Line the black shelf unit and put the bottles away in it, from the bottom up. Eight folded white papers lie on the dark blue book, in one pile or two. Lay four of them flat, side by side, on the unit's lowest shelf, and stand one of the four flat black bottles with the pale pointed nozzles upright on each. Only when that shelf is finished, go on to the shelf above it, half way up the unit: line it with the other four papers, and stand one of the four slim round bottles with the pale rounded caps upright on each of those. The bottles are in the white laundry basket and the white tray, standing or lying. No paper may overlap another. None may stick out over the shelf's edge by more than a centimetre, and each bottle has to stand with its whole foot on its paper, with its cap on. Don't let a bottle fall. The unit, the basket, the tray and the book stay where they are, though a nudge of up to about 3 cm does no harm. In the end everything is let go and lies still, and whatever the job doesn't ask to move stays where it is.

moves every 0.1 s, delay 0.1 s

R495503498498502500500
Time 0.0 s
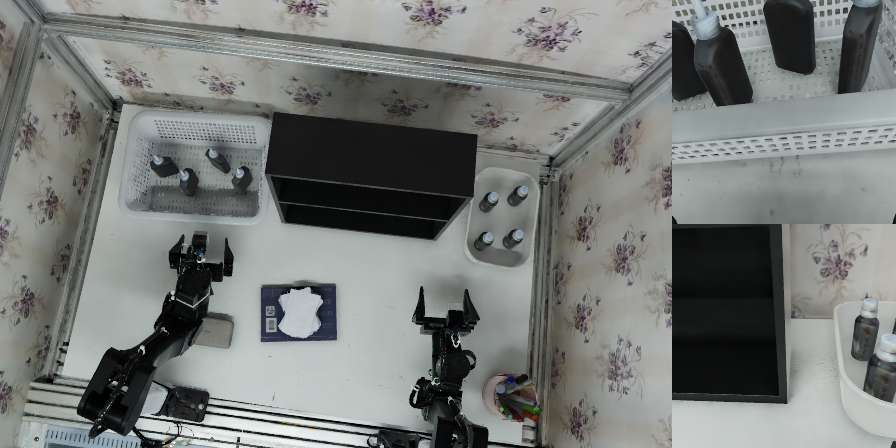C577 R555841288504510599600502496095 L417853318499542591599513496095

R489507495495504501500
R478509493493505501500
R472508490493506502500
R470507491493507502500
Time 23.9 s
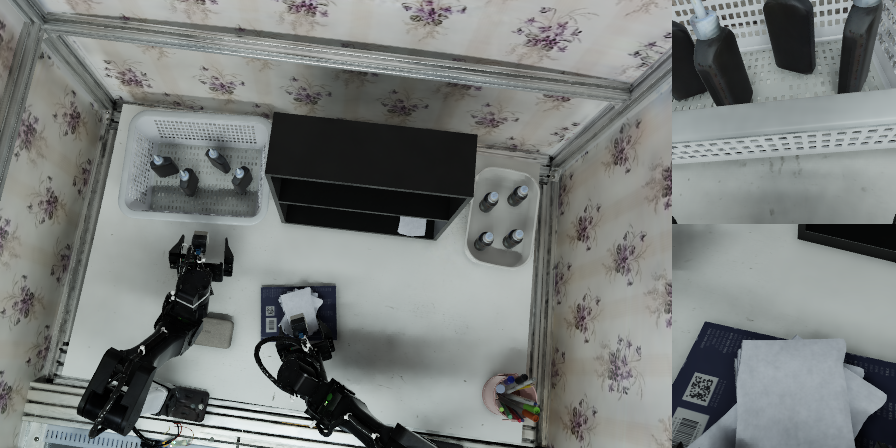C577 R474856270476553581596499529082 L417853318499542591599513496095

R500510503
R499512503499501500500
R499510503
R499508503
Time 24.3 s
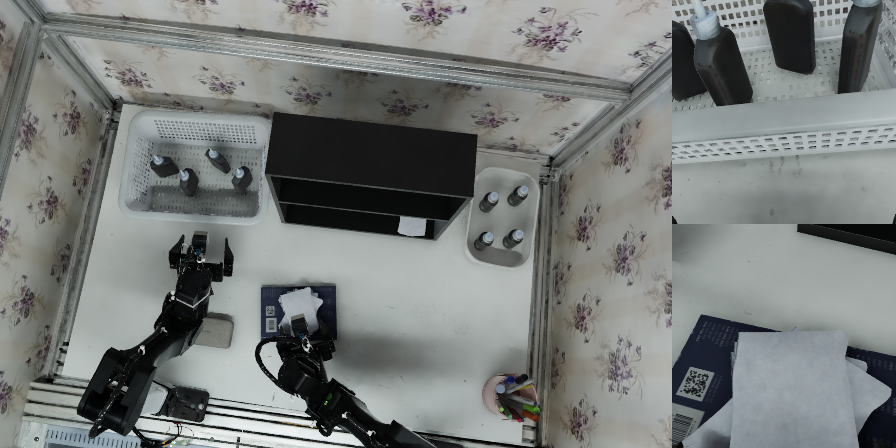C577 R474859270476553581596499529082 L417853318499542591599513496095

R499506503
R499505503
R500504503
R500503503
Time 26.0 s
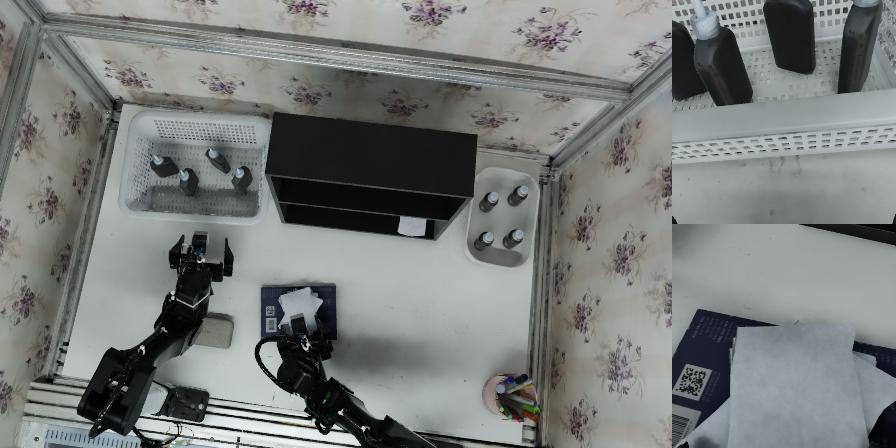C577 R473861270476553581596500528076 L417853318499542591599513496095

R500500500500500500495
R500500500500500500495
R500500500500500500495
R500500500500500500495
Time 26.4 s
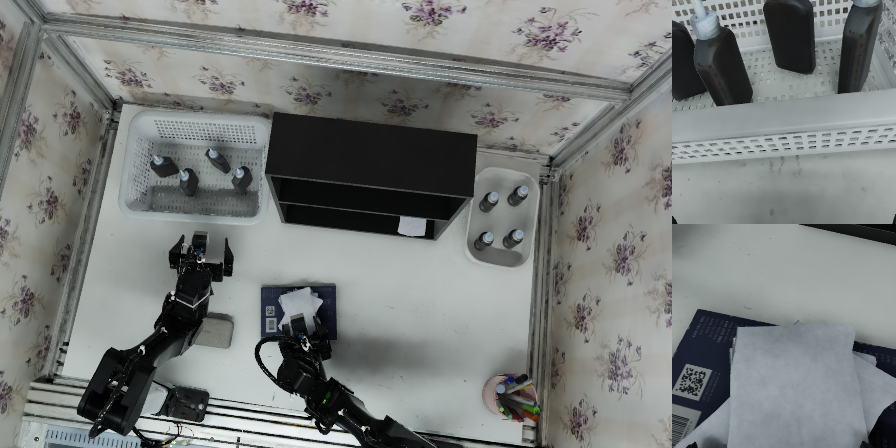C577 R473861270476553581596500528068 L417853318499542591599513496095

R500500500500500500495
R500500500500500500495
R500500500500500500495
R500500500500500500495
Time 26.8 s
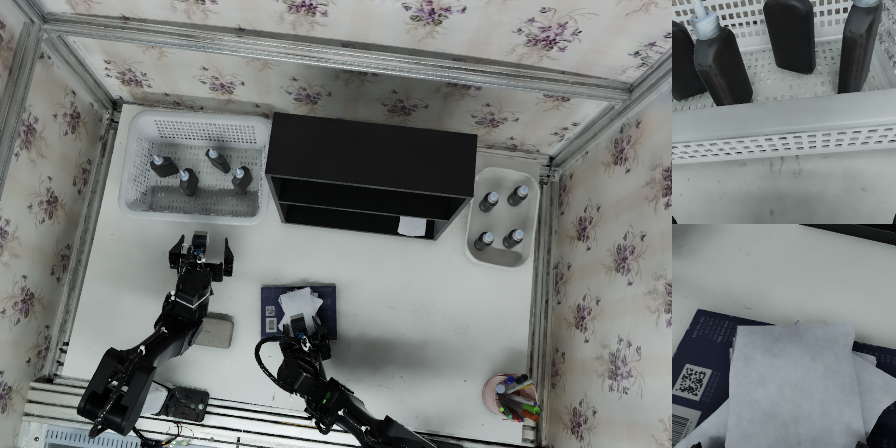C577 R473861270476553581596500528065 L417853318499542591599513496095

R499491501502500502509
R497482502503500505500
R502476506503502505500
R507470511503504506500
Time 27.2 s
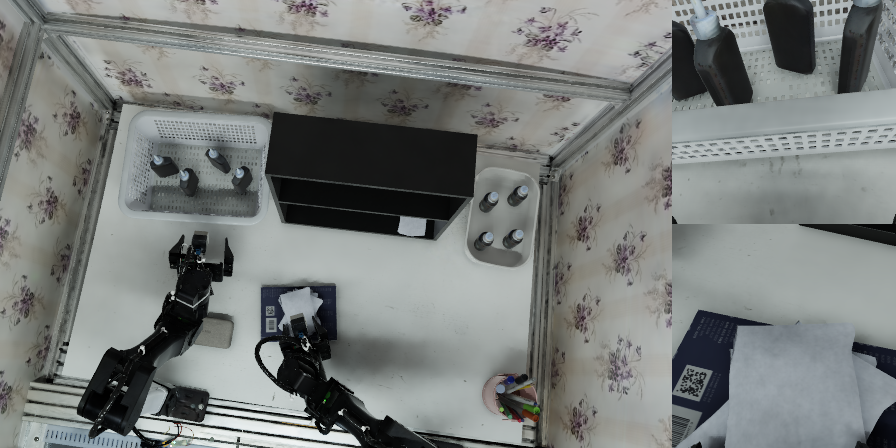C577 R473861270476553581596500528065 L417853318499542591599513496095

R516470519502505505500
R522474525501506503500
R524479529500505502500
R523481529500504501500
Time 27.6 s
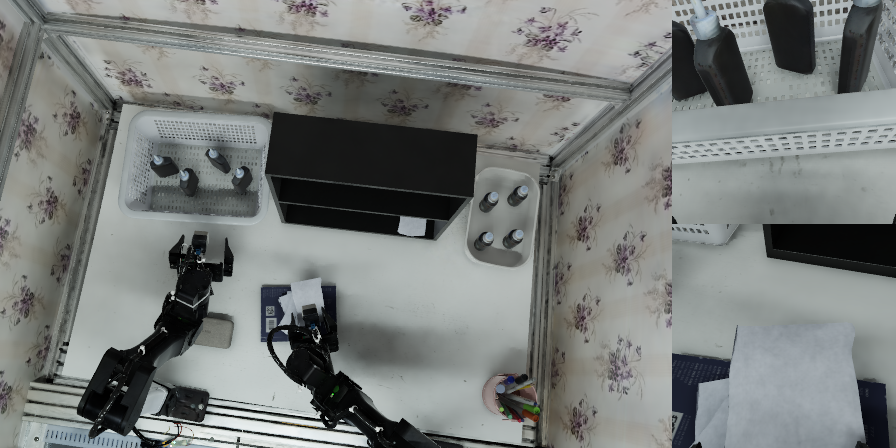C577 R480855277481550584598504520065 L417853318499542591599513496095

R523486529500503501500
R523489529500503500500
R523492530500502500500
R521495531500502499500
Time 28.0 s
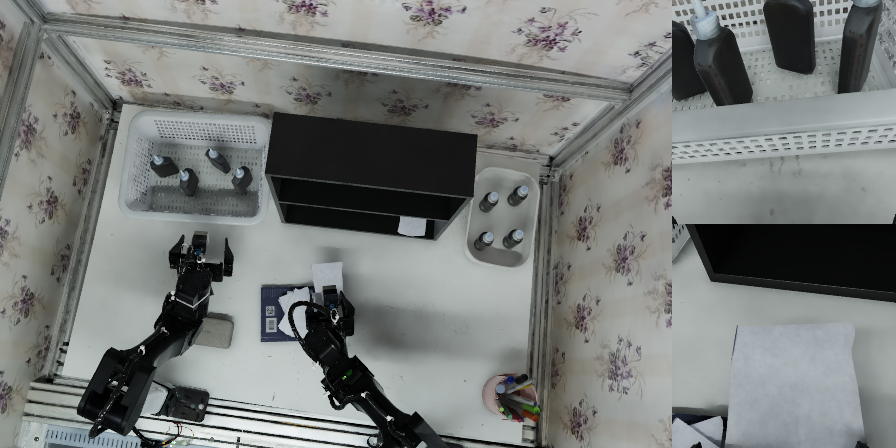C577 R490853287489551585599505510065 L417853318499542591599513496095

R521498532500502499500
R520498532501502499500
R521495533502502500500
R521493534503502500500
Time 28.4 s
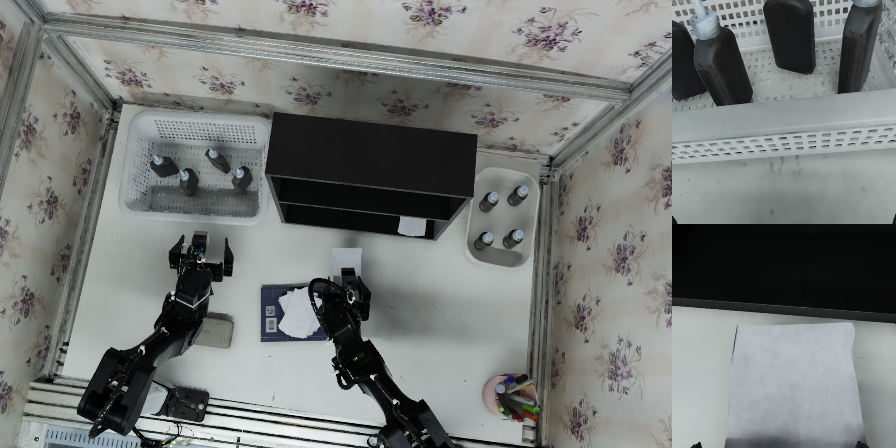C577 R501855297497553585600503502065 L417853318499542591599513496095

R522493535502502500500
R522495534502502500500
R522498532501502499500
R520501528500502499500
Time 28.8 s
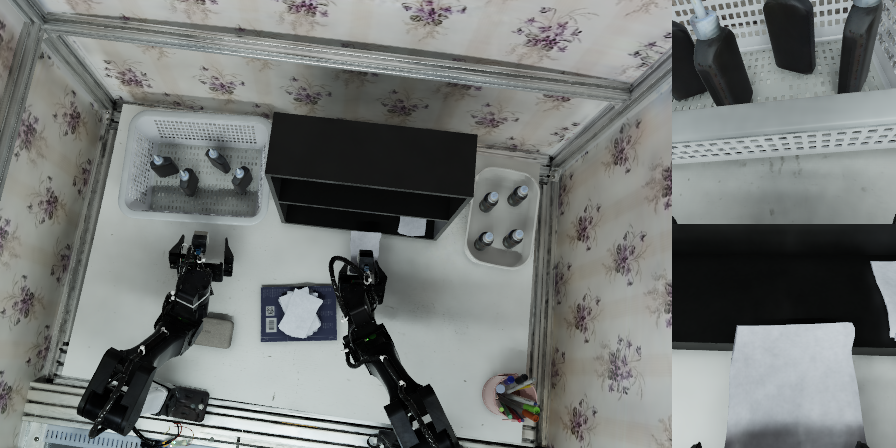C577 R511856307504553585600502494065 L417853318499542591599513496095

R513501521
R507500520501499499500
R504499520501499499500
R502498522
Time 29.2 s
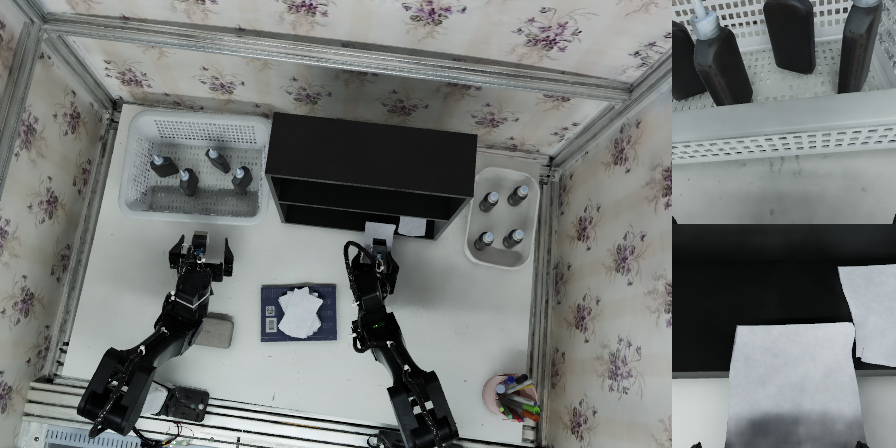C577 R518859313509554583599501489065 L417853318499542591599513496095

R501496520502499499500
R500495515
R499495514
R498495514
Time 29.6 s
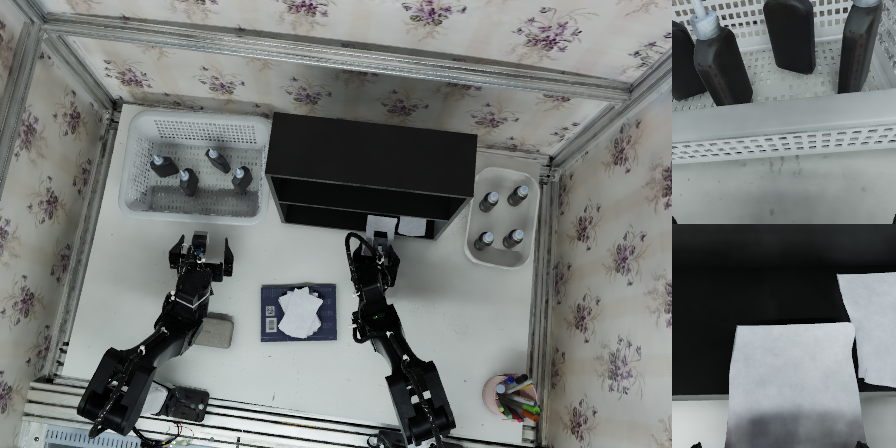C577 R519861317510555583599500488065 L417853318499542591599513496095

R497495515
R497494515
R497495515
R497494512502497501500
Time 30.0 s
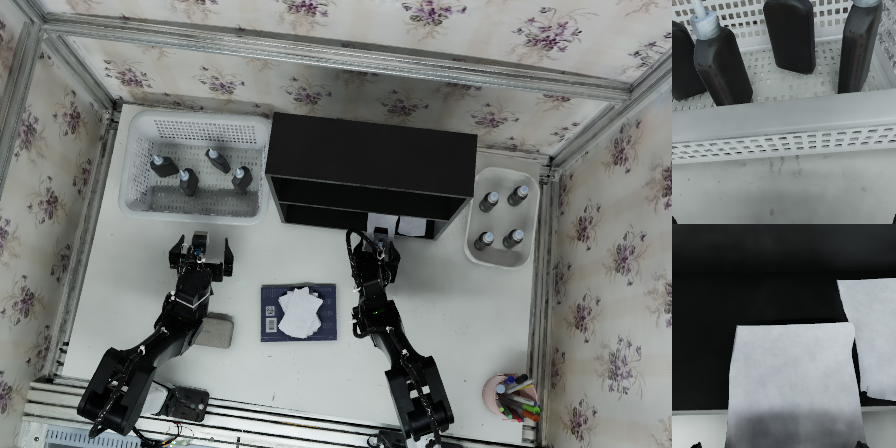C577 R519862320511554583599499488065 L417853318499542591599513496095

R496494509
R496493507
R495493507
R496493507
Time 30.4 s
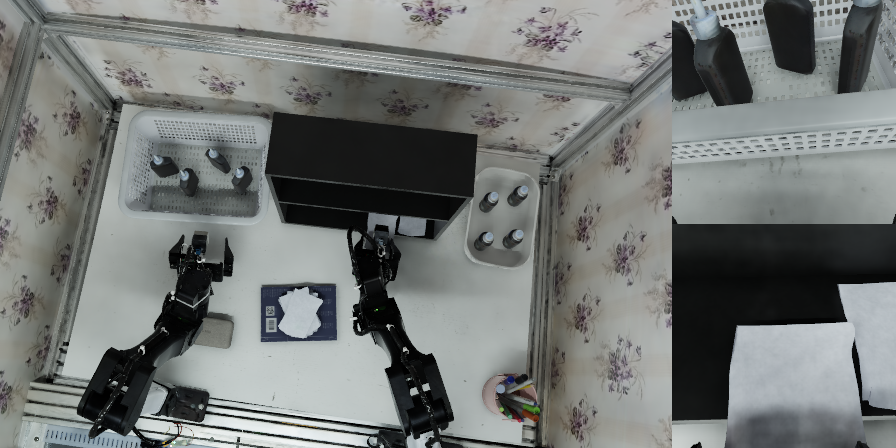C577 R520862321510554583599500488065 L417853318499542591599513496095

R496493507
R497494506
R498497503
hold
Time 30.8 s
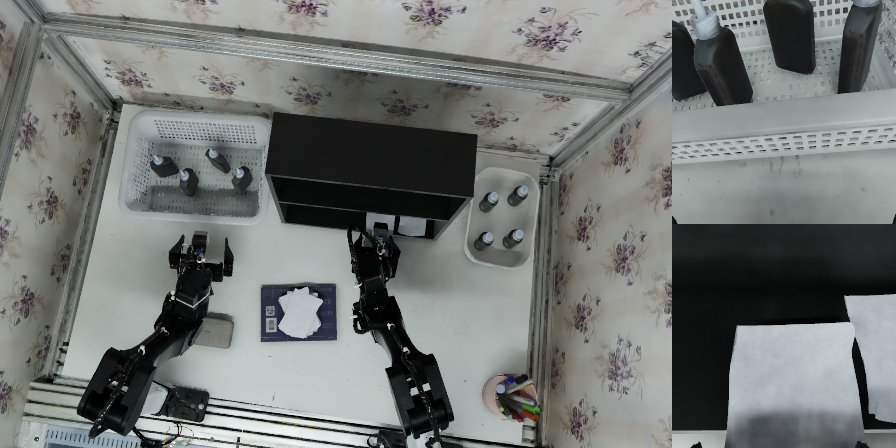C577 R519860322508553584599500490065 L417853318499542591599513496095

hold
hold
hold
R500501505
R501503511
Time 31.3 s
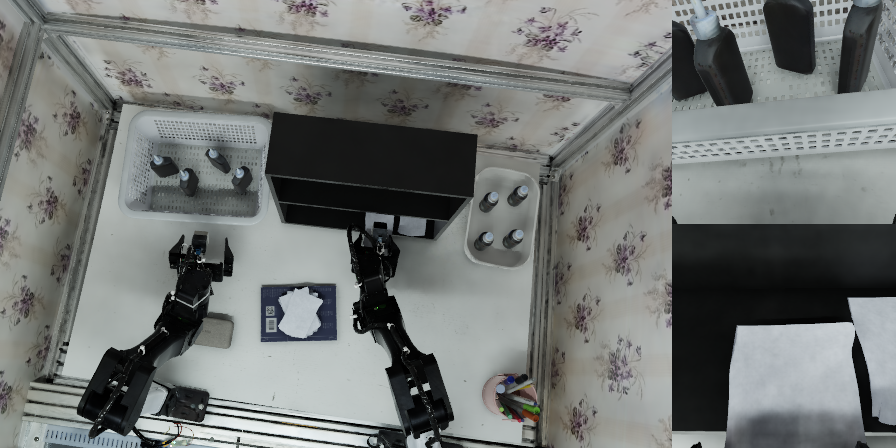C577 R518860322508553584600500491065 L417853318499542591599513496095

R502505518
R504507521
R503506515
R502505513
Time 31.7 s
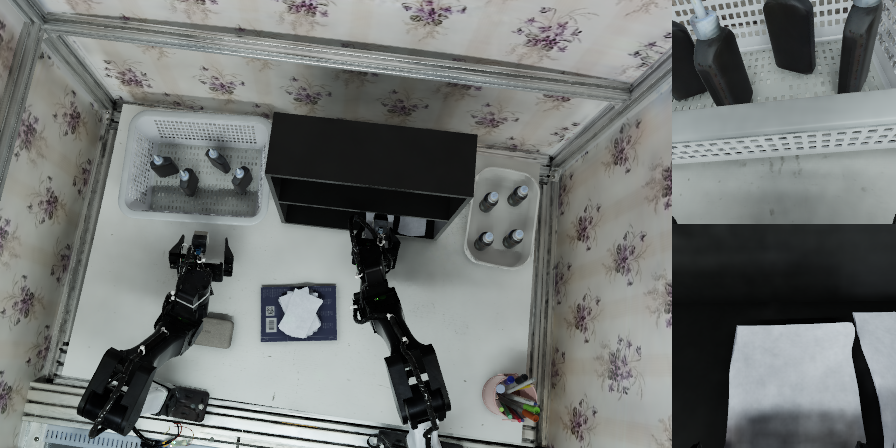C577 R519862328508553585599501490065 L417853318499542591599513496095

R501505510
R500504511
R500505509499499499500
R501504507
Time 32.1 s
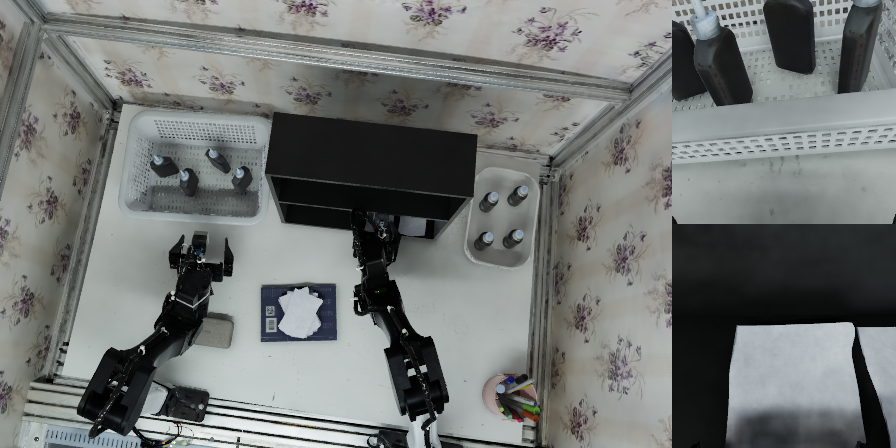C577 R520863332509552585599500490065 L417853318499542591599513496095

R501506505
R501508503
R500511502
R500509502
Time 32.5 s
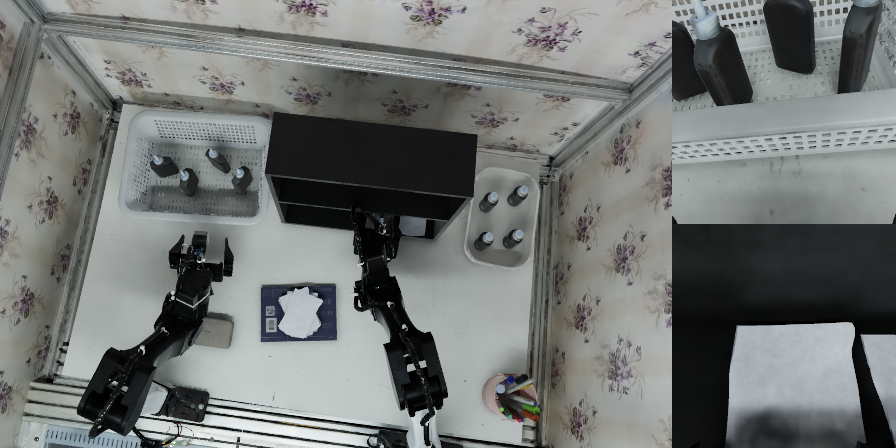C577 R520865334509553585600500490065 L417853318499542591599513496095

R500503502
R500499502
hold
hold
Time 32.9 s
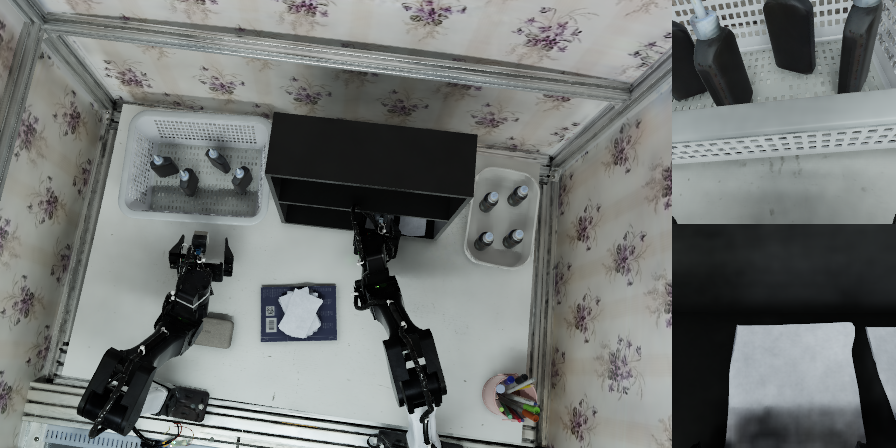C577 R520867335509553584600499490065 L417853318499542591599513496095

hold
R499499500500500500514
R500500500500500500508
hold
hold
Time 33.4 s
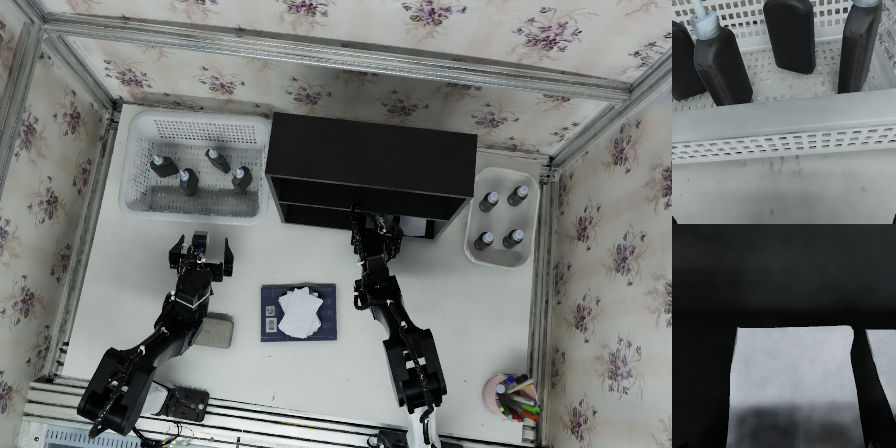C577 R520866335508553584600499490075 L417853318499542591599513496095

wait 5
R499496501
R499491501501500501500
R499484502503500501500
R500478502504500501500
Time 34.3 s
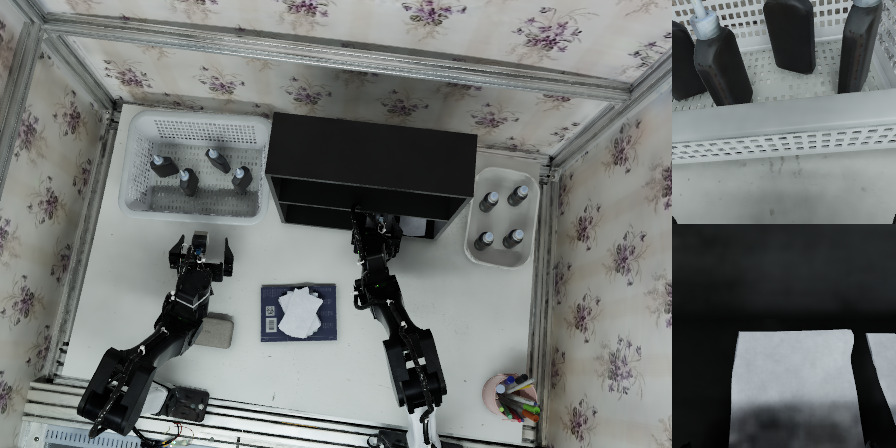C577 R520866335508553585600500490074 L417853318499542591599513496095

R497480488501500500500
R495482476497499499500
R496481466496500499500
R496482462497501499500
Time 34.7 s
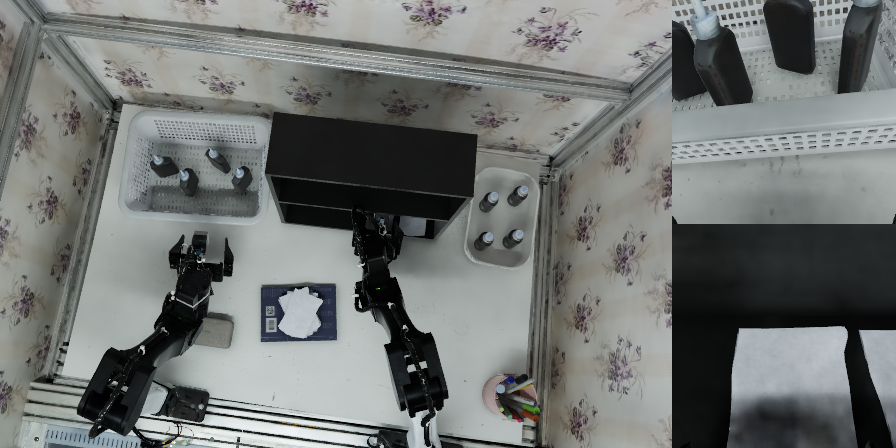C577 R520864332508553584600499491074 L417853318499542591599513496095

R492486459497504499500
R490490457497509499500
R485491458497511500500
R483490459498512500500
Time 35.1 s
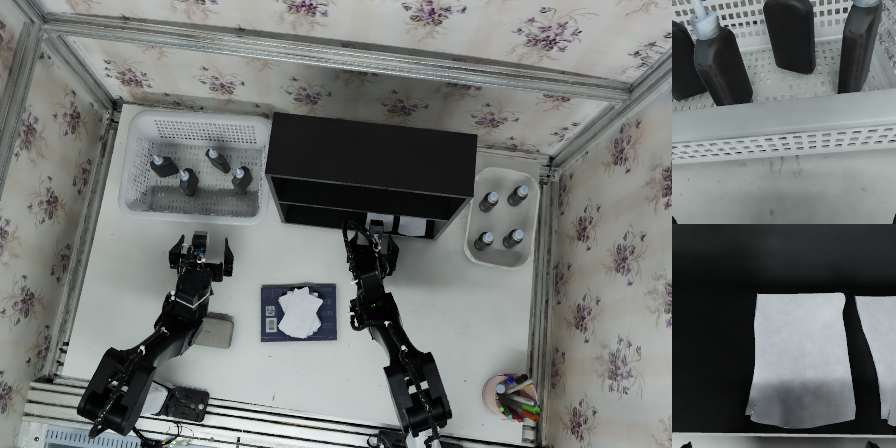C577 R516860322509555583599498490074 L417853318499542591599513496095

R483490460498512500500
R485491461498512499500
R485490462499512499500
R485489463500512499500
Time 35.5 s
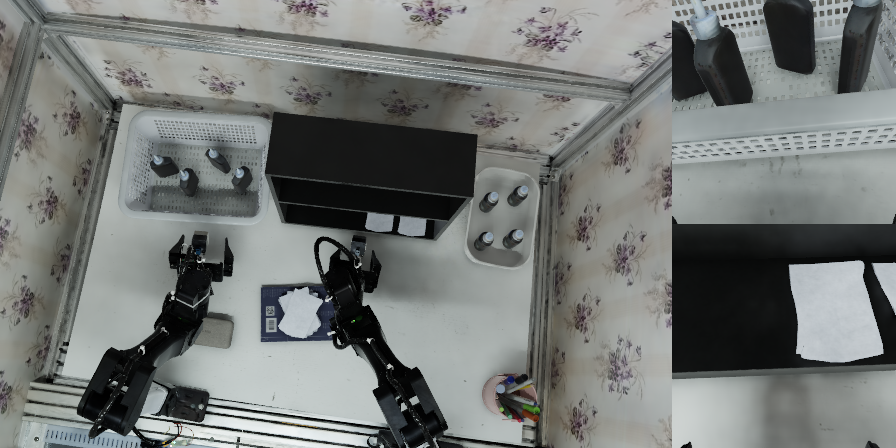C577 R506858312513556582599498485074 L417853318499542591599513496095

R484487464500512500500
R483484466501512500500
R483483467502512500500
R484483467503512500500
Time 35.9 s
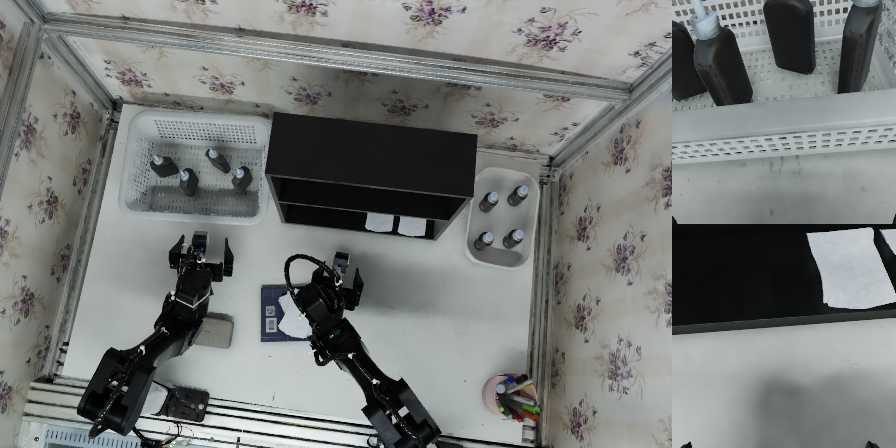C577 R496857302518557580598498480074 L417853318499542591599513496095

R486488465502512499505
R487492464501512497505
R487493465501511497505
R488497464501511495500
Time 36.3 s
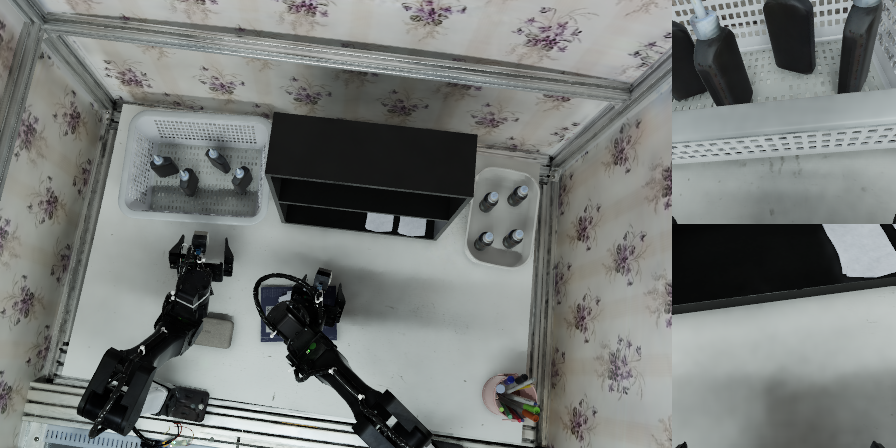C577 R486854293520557580597502475079 L417853318499542591599513496095

R490502463500510494500
R491502463500510493500
R490501465501509494500
R491499470502509495500
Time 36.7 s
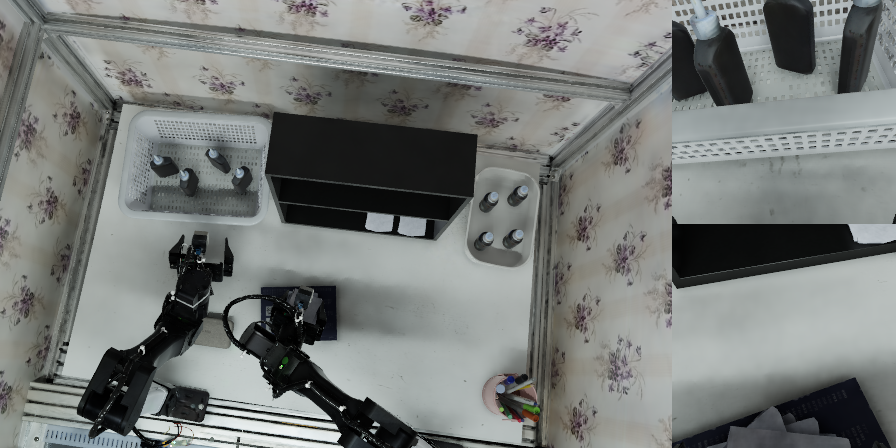C577 R477854284523557579596502471080 L417853318499542591599513496095

R498499476502508495500
R503499480502508494500
R505498482502508494500
R504497484503507493500
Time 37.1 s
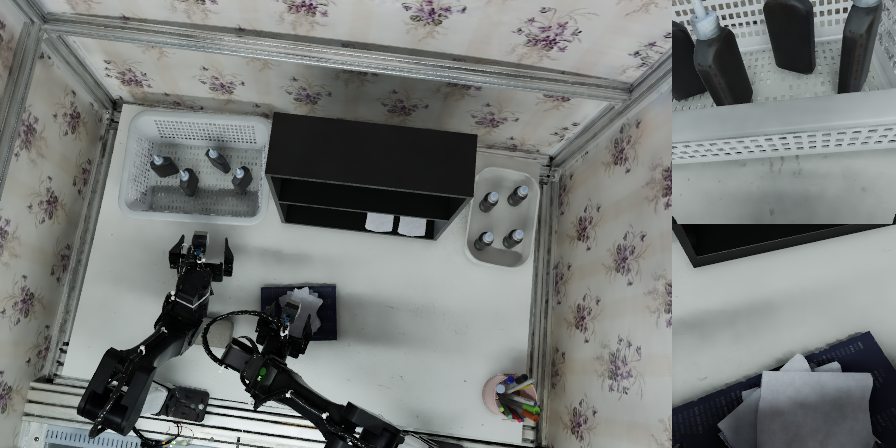C577 R469855276525557578594505466080 L417853318499542591599513496095

R505497485503506493500
R508497487502505492500
R511499491502504492500
R513501494502503492500
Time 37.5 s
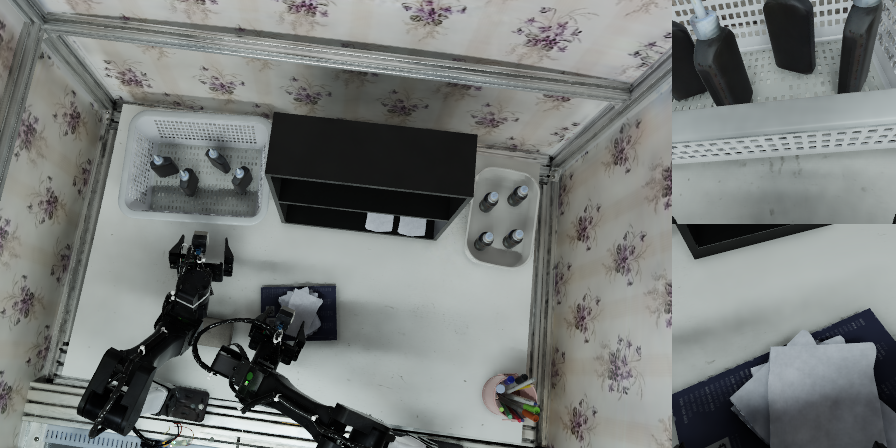C577 R466856273528557577592506462080 L417853318499542591599513496095

R513503495502502492500
R512504495502502492500
R512504495502501492500
R512502495502501492500
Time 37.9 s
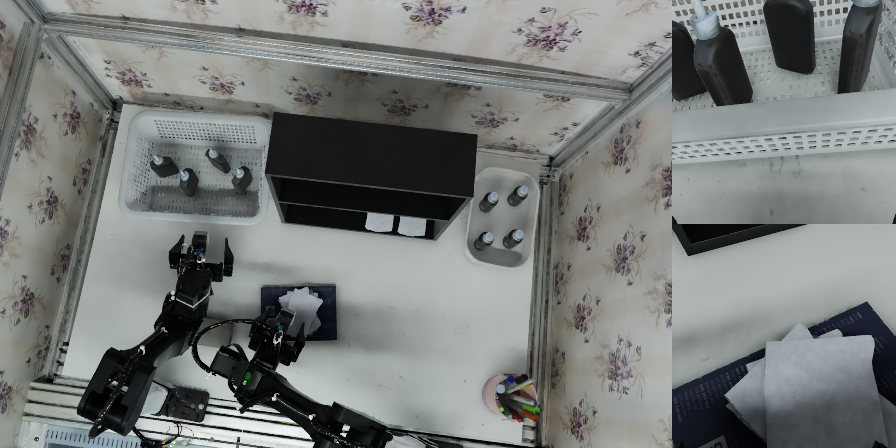C577 R467857273529557576592506460080 L417853318499542591599513496095

R512500495503501492500
R512499495503501492500
R512499495502501492500
R512499496502500492500
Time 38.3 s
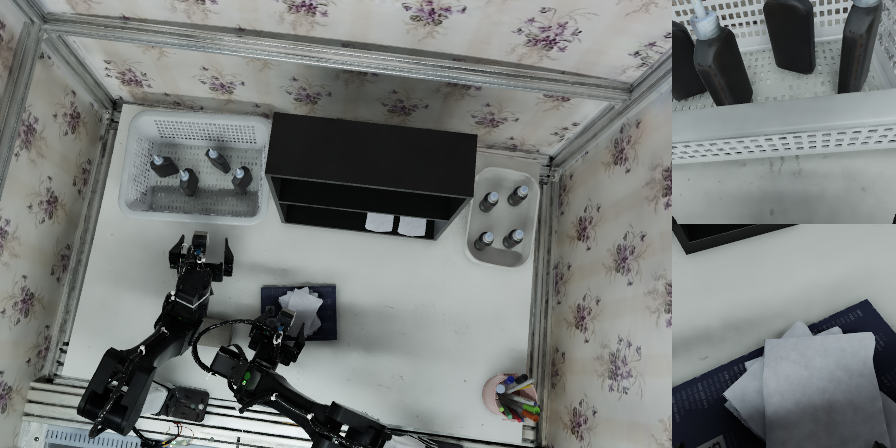C577 R467858273530557577591506460080 L417853318499542591599513496095

R512499496502500492500
R512499496501500492500
R509499497501500494500
R506498498501500496500
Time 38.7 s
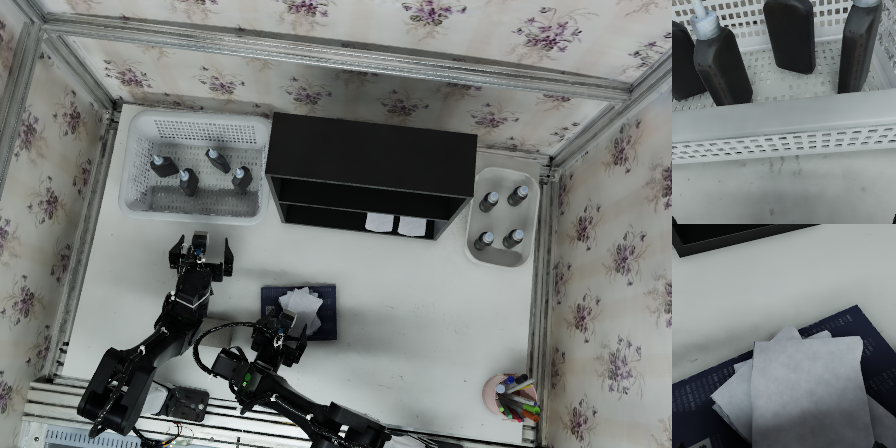C577 R468858272532554578592503460080 L417853318499542591599513496095

R504500499
R501500499
hold
hold
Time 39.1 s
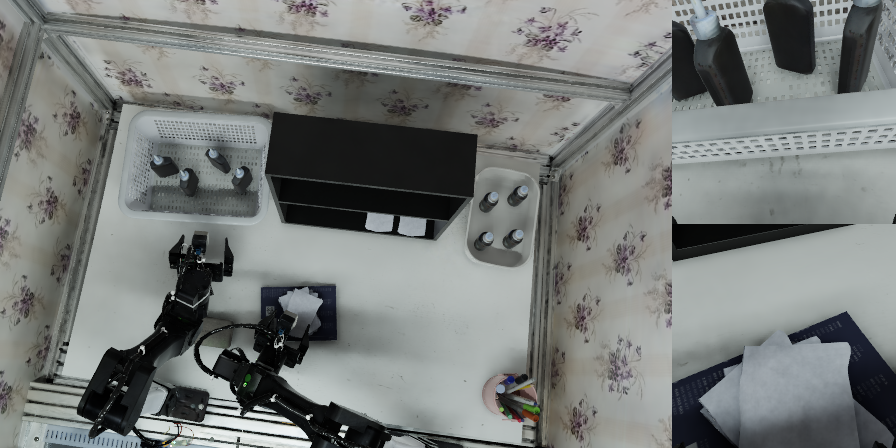C577 R470857272534553578592500460080 L417853318499542591599513496095

hold
R500503499
R500506499
R500508499
R499510500
R498510500
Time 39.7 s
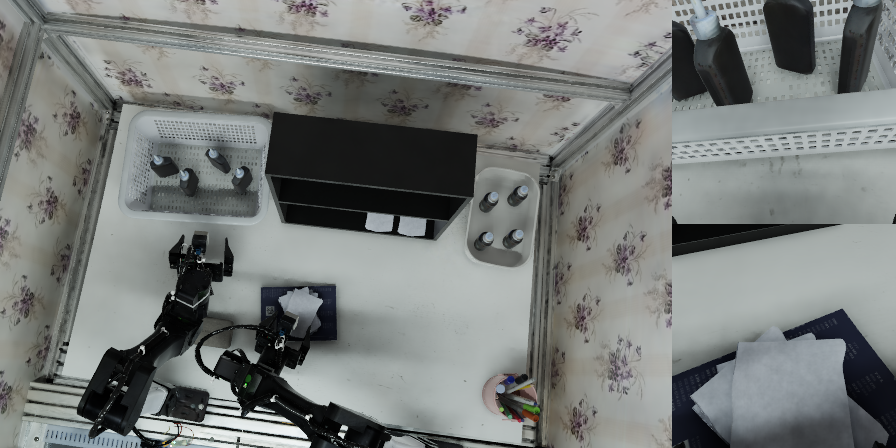C577 R471859271534553578592499460080 L417853318499542591599513496095

R498510500
R497510501
R496507501
R496505502
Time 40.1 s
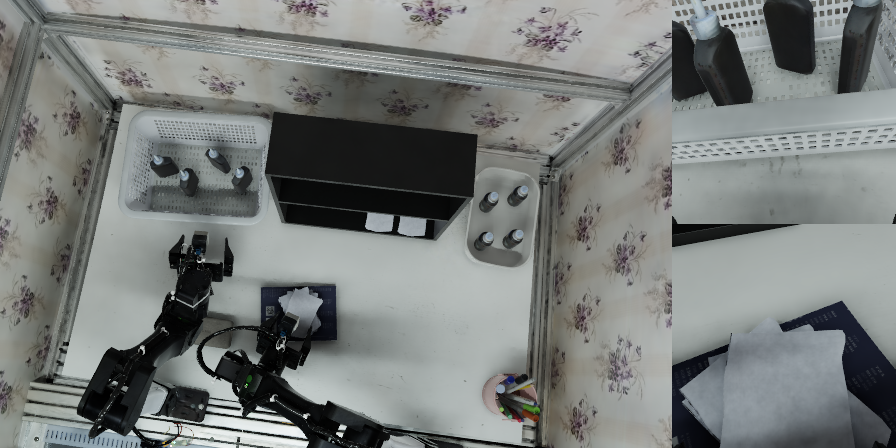C577 R471861271535553578592499460080 L417853318499542591599513496095

R497503501
R497502501
R497502501
R497502501
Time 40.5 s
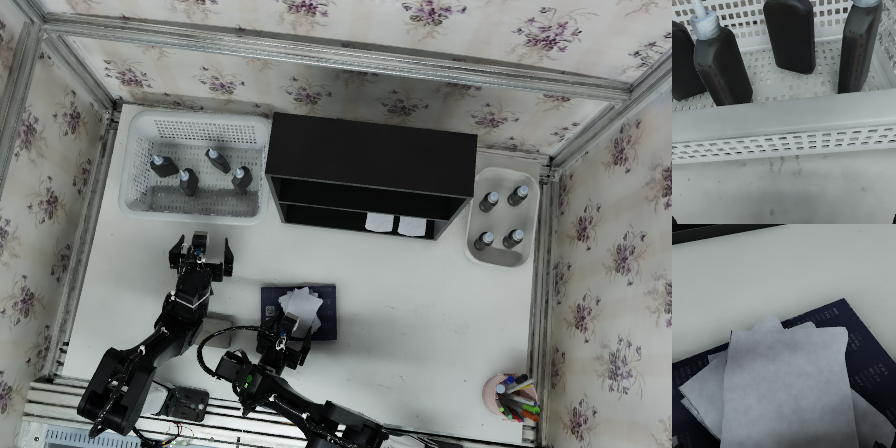C577 R471862271534553578592499460080 L417853318499542591599513496095

R498502501
R498502501
hold
hold
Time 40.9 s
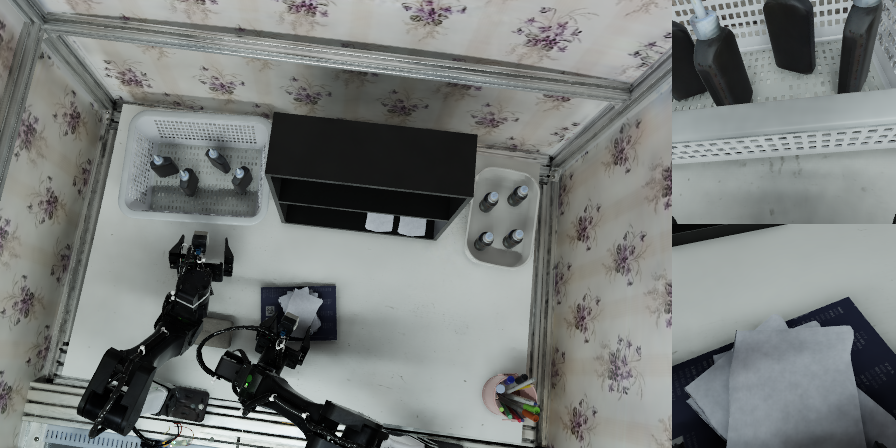C577 R470862271534553578592501460080 L417853318499542591599513496095

hold
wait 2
R500500499499500500495
R500500500499500500495
R500500500499500500495
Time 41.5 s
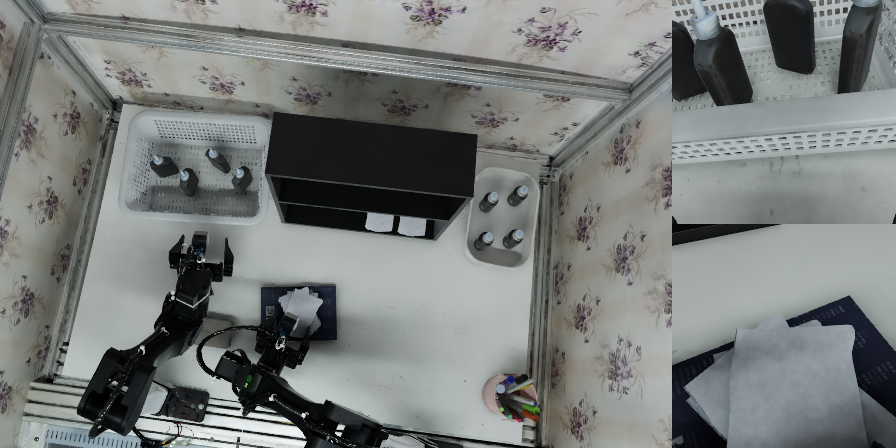C577 R470862271534553578592501460078 L417853318499542591599513496095

R500500500499500500495
R500500500499500500495
R500500500499500500495
R500500500499500500495
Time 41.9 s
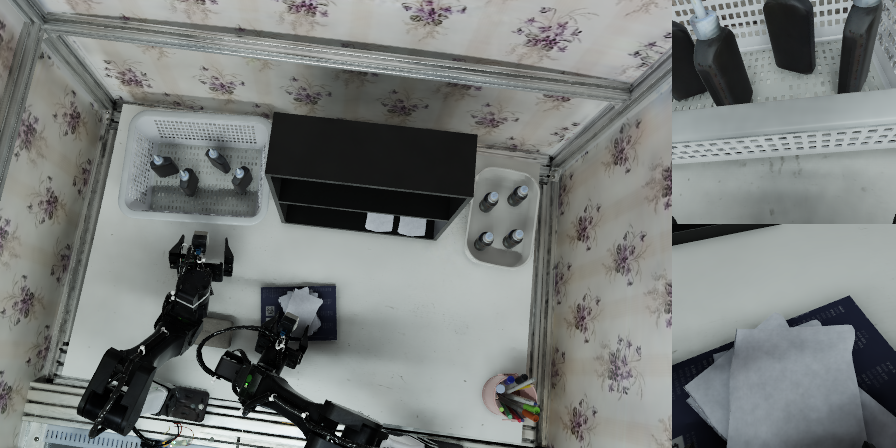C577 R470862271534553578592501460070 L417853318499542591599513496095

R500500500499500500495
R500500500499500500495
R500499500499500500495
R500499500499500500495
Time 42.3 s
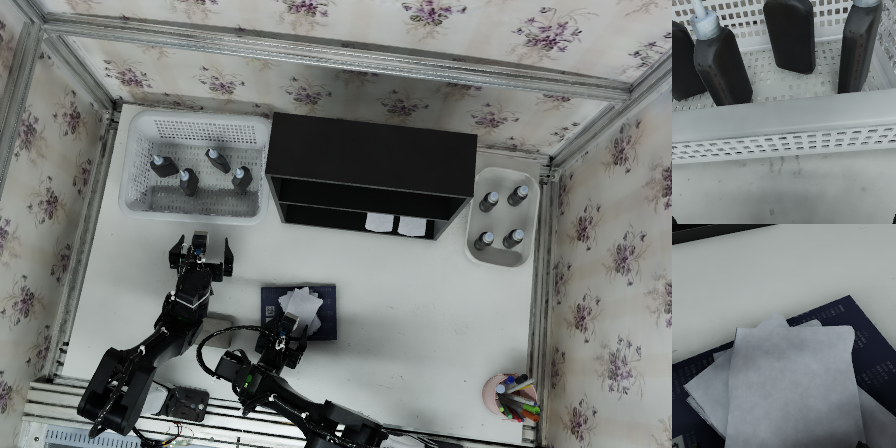C577 R470862271534553578592501460066 L417853318499542591599513496095

R500499499499500500495
R498490500501500503509
R497481501502500506500
R496474510503499509500
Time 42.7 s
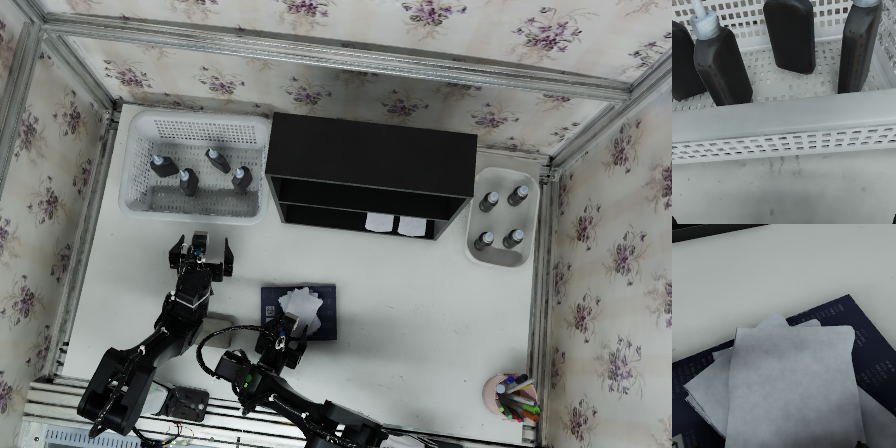C577 R470862271534553578592500460065 L417853318499542591599513496095

R495467518504497512500
R503465528504494510500
R513470535504493506500
R518477538503492503500
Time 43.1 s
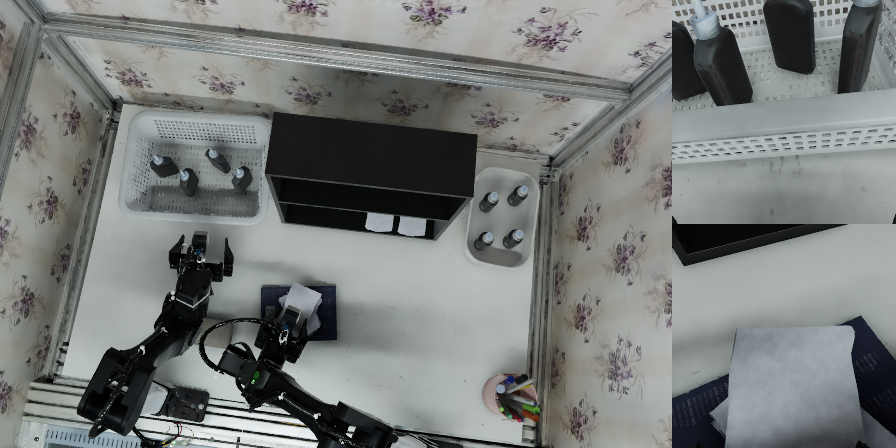C577 R471856276528555578592506462066 L417853318499542591599513496095

R516481540503491502500
R514482540503490502500
R513482540504489502500
R513482540505489503500
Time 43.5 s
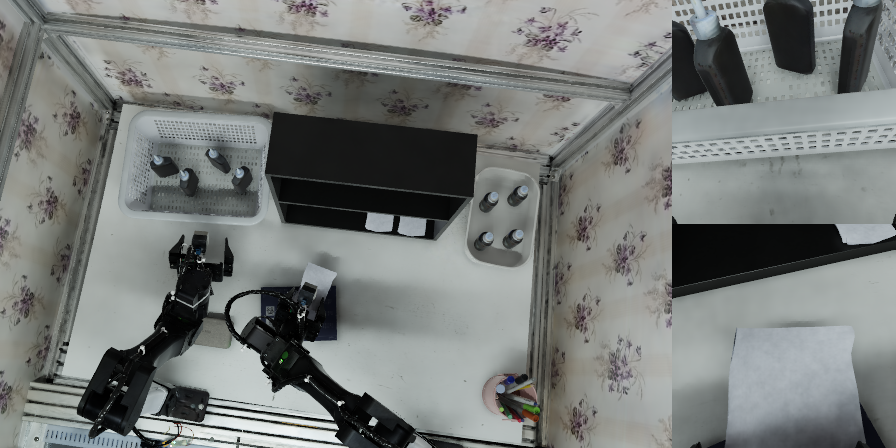C577 R479855286526556578594504466066 L417853318499542591599513496095

R513483541506489503500
R512485541506489502500
R512487541507489502500
R512492540506488502500
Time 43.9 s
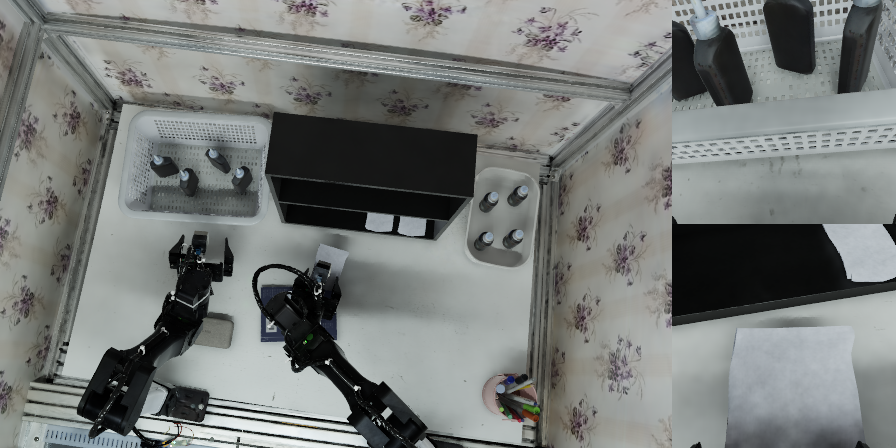C577 R488856299522557579596501473066 L417853318499542591599513496095

R513498539505488501500
R513501538505489500500
R511504535505489499500
R505503526504491500500
